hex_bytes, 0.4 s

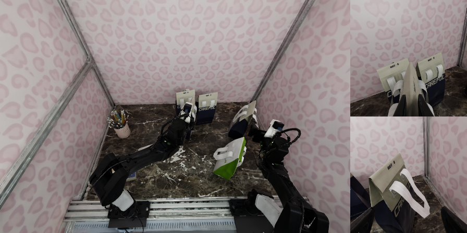R 456 640 451, 17 8 98, 97 14 -18, 89. L 64 563 497, 32 2 95, 94 9 -32, 17. Camera 877, -1 77 63, 100 1 0

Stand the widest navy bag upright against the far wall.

8008008008008008000007E05867CB6CD8177F4FF1
